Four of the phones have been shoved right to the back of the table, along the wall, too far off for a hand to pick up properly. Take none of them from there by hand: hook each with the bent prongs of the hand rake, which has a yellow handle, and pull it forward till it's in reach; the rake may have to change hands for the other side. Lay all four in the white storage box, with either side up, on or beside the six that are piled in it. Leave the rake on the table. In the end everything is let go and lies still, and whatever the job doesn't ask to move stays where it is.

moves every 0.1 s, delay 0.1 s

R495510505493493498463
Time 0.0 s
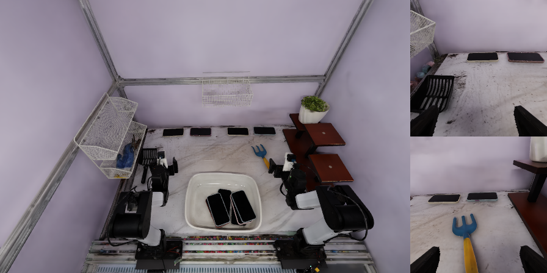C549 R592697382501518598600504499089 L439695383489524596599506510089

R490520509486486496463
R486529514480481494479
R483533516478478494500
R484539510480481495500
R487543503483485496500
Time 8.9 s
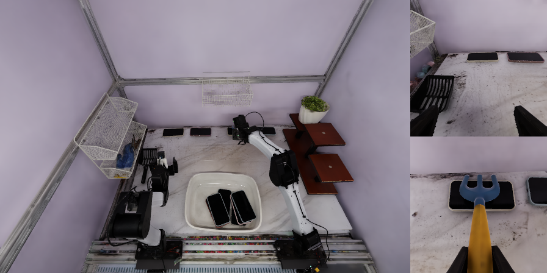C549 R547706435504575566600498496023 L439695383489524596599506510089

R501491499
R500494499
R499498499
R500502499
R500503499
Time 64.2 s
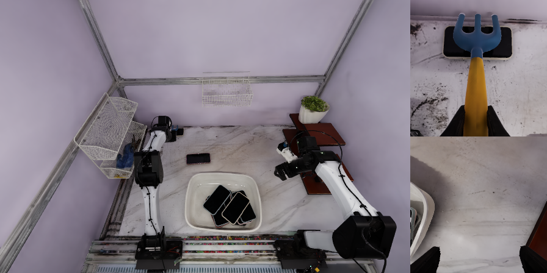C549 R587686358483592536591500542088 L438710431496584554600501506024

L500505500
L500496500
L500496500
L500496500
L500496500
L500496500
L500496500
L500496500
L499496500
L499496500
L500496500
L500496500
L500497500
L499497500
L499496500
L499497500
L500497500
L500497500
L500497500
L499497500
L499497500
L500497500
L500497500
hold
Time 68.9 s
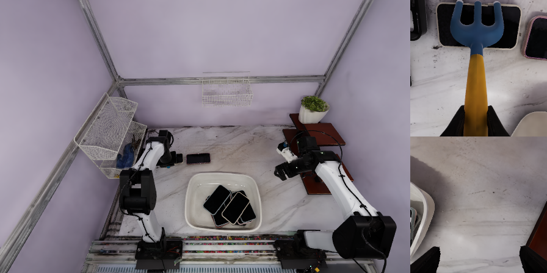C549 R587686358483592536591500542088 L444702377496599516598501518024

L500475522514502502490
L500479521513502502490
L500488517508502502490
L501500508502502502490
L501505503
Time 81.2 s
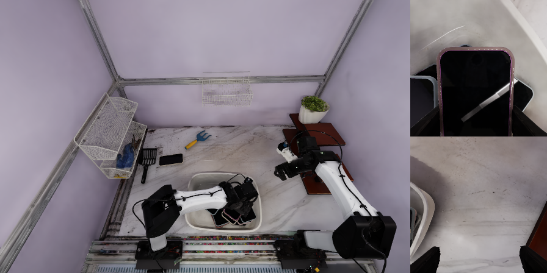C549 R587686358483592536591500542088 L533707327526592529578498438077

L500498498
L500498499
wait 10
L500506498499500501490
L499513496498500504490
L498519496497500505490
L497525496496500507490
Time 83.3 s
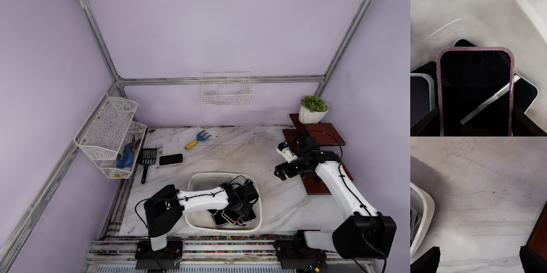C549 R587686358483592536591500542088 L532710326523593528578500437088

L499514498498500504500
L498513498498500503500
L499510498498500502500
L500504499
L500502499
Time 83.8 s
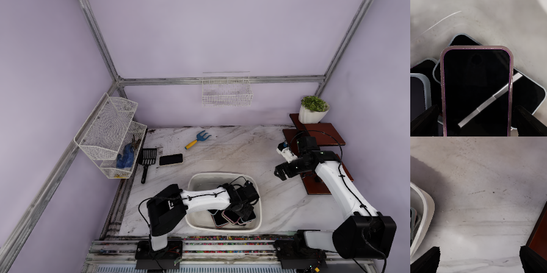C549 R587686358483592536591500542088 L532713326520594527578501437089

L500502499
hold
hold
hold
hold
hold
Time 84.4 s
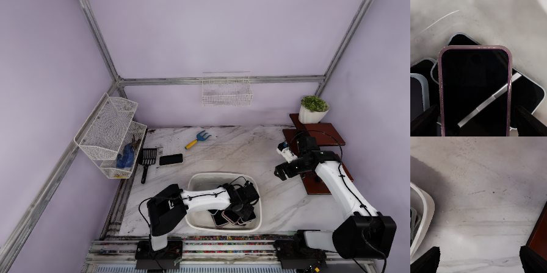C549 R587686358483592536591500542088 L532713326521594526578501437089

L497483502
L494465504
L482452515500502501500
L470445524501505501500
L451458536501509503500
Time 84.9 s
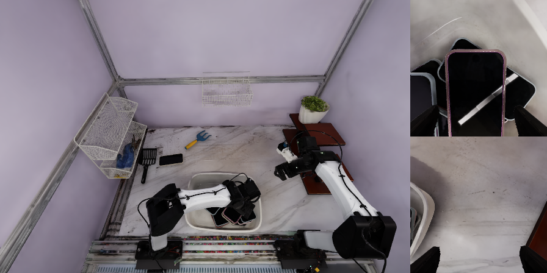C549 R587686358483592536591500542088 L530704329521595525577500437089

L442473540501513504500
L440487539501517506500
L439496536500519506500
L441497535500521506500
L444495536500522505500
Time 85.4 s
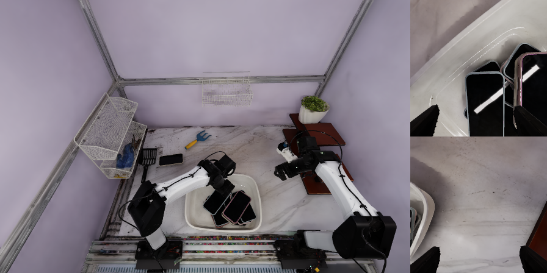C549 R587686358483592536591500542088 L507699349517595524572504431089

L446493536501523504500
L447492536501523503500
L449491538501523503500
L451493540501523503500
L451496539500523503500
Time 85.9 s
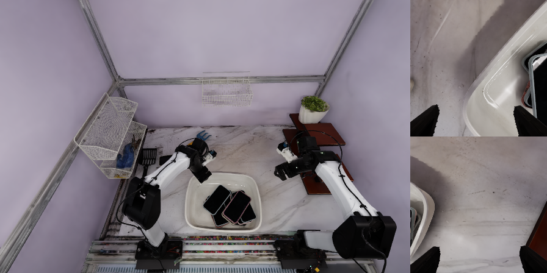C549 R587686358483592536591500542088 L481698369516596521558508419089

L450497537499523503500
L450497537499523503500
L451497537499523503500
L452504535499523503500
L452510534499522503500
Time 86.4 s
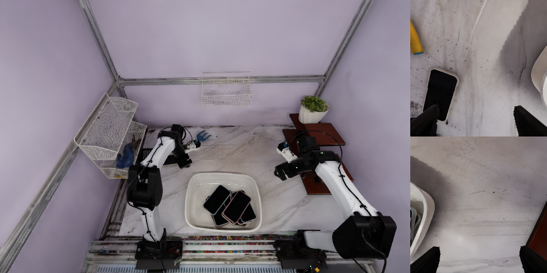C549 R587686358483592536591500542088 L461699387515597519543512410089

L455521531498522503500
L457529531498521502500
L463534528498520502500
L467535525498518501500
L481533512495514500500
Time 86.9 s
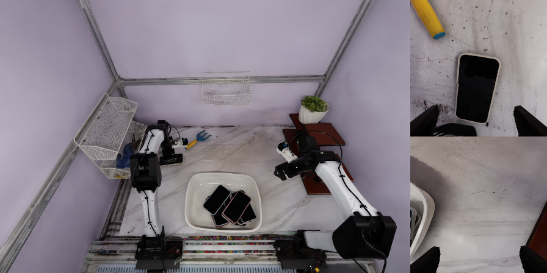C549 R587686358483592536591500542088 L442712402513598515524512404089

L492531502493511498500
L500519494494507497500
L502508493496505497500
L503498495498504497500
L503497495498503497500
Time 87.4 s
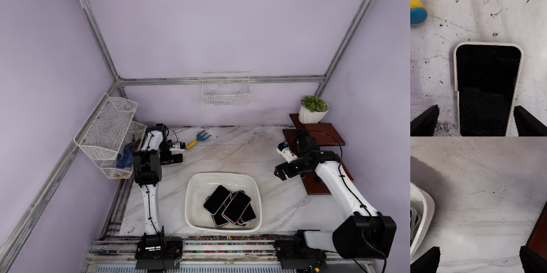C549 R587686358483592536591500542088 L440721404513599510517508402089

L503497495498502497500
L502497495498502497500
L502497496
L501498497
L500499498
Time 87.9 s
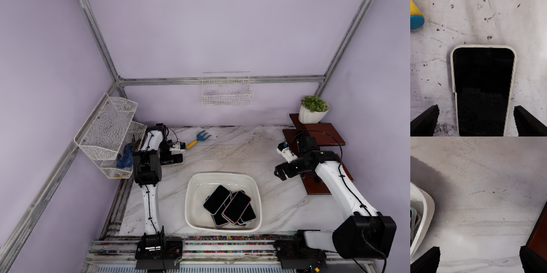C549 R587686358483592536591500542088 L440720403515598508515506401089

hold
hold
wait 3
L500509499498500500500
L500518497496500500500
L500521496495500500500
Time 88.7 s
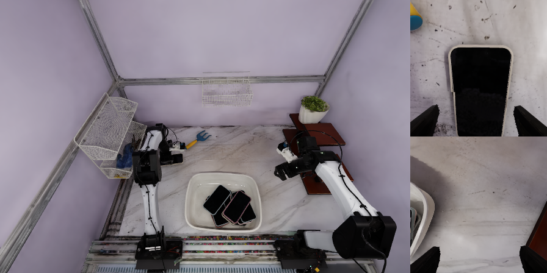C549 R587686358483592536591500542088 L440721402516598507515504401089

L500521496495500500500
L500516496496500500500
L500514497497500500500
L500514497497500500500
L500519495496500500500
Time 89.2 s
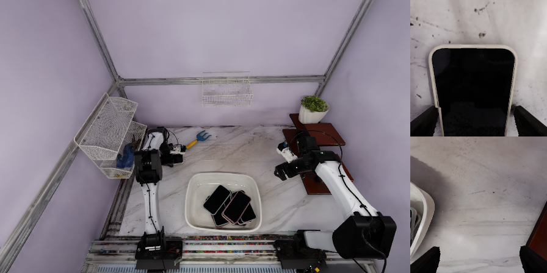C549 R587686358483592536591500542088 L440726401516599502515500401089

L500514496497500500460
L500509497498500500460
L500507495498499501460
L500504495498499501460
L503487492498496500460
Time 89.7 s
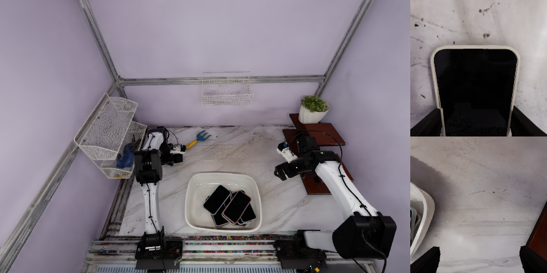C549 R587686358483592536591500542088 L440726402517599503515501401075

L507470489498493500490
L511448485498489499490
L515427483500485499490
L522411481503483499490
L531406478506482499490
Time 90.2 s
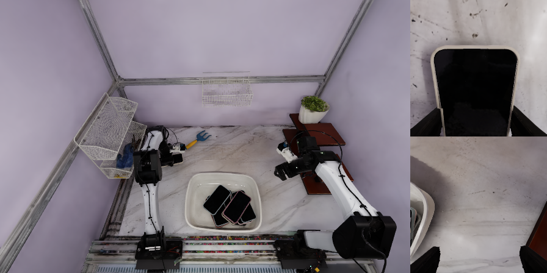C549 R587686358483592536591500542088 L443713397517599502529497404075

L544423466505481498490
L552445456503480497490
L556470448501480497490
L557483452503480497490
L556487458506479498490
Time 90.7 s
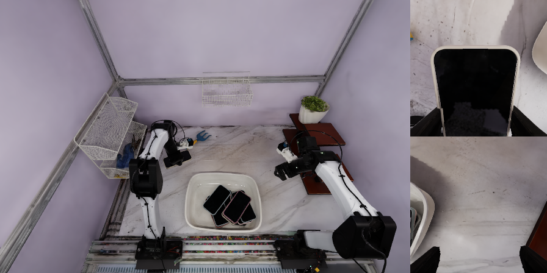C549 R587686358483592536591500542088 L461699379517598502544494410075

L554485463508478498490
L553484466510478498490
L552485466510477498490
L551486465509477499490
L551487465509476498490
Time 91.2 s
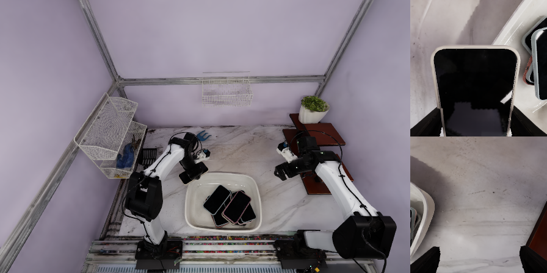C549 R587686358483592536591500542088 L484698358517598505559494419075

L550490466509476498490
L548493465509476498490
L541502472509479497490
L535509479509482497490
L527518487509485497490
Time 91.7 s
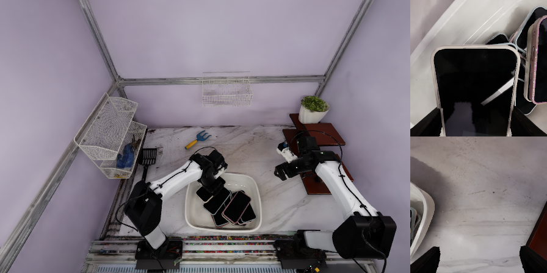C549 R587686358483592536591500542088 L504702339514599509572496431075

L526522492509489496490
L519514500509492496490
L513506506509494496490
L509497512509494497490
L506495512509496497490
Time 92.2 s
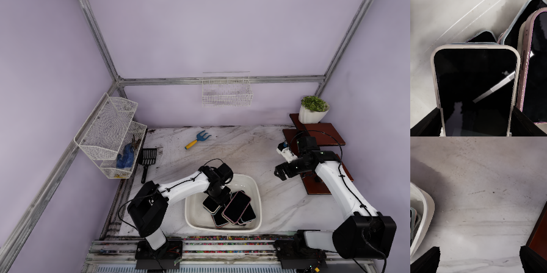C549 R587686358483592536591500542088 L508708336515598512576496435075

L505495509508497498490
L504495508507498498490
L503495506506498499490
L502495504504499499490
L501495503503499499490
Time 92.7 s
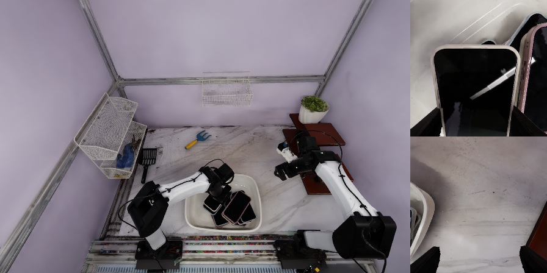C549 R587686358483592536591500542088 L509708337515597517578499437075

L500496501
L500496500
L500497500
L500498500
hold
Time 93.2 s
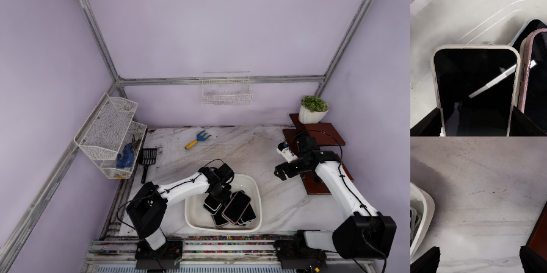C549 R587686358483592536591500542088 L509707338515597518578499437075

hold
L498506495498501502490
L497513490496501504490
L496519490495501506490
L495524491494500507490
L495521494494499506490
L495519495495499506490
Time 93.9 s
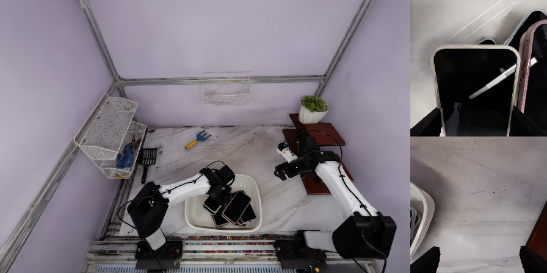C549 R587686358483592536591500542088 L509710336513598516577500437075

L496513496496500504516
L496511497497500503516
L496511497497500503514
L496511496497500504500
L496511496497500504500
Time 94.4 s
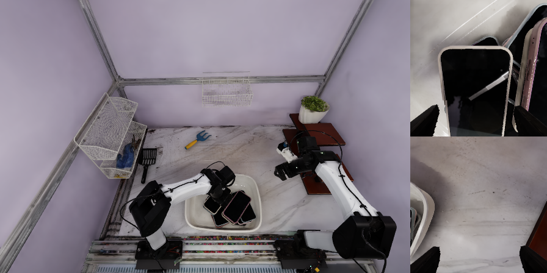C549 R587686358483592536591500542088 L509711336512598516578500437089

L496510496497500503500
L496506497498500502500
L497502498
L499500499
hold
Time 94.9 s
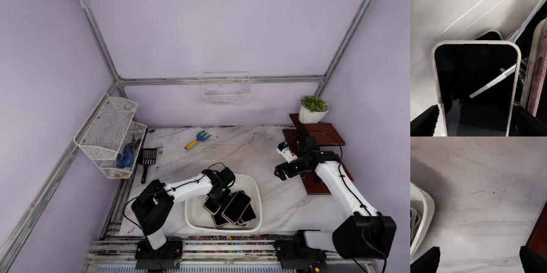C549 R587686358483592536591500542088 L508713335510599514578501437089

hold
L500482499
L500463500
L494442504501499499500
L488429507503498497500
L464439512504496496500
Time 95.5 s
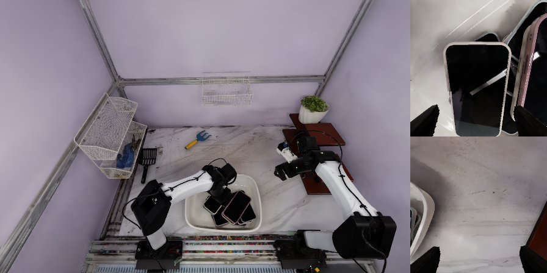C549 R587686358483592536591500542088 L509702336510598514578501437089

L444455517505494496500
L430473521506493497500
L430484521506494497500
L434488522507496496500
L438487524509497495500
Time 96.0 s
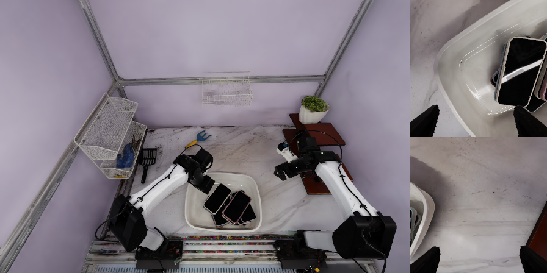C549 R587686358483592536591500542088 L482691345510597522587502451089

L440485526510498494500
L443483528512499493500
L444483530513500493500
L444483530513501493500
L466486522511504495500
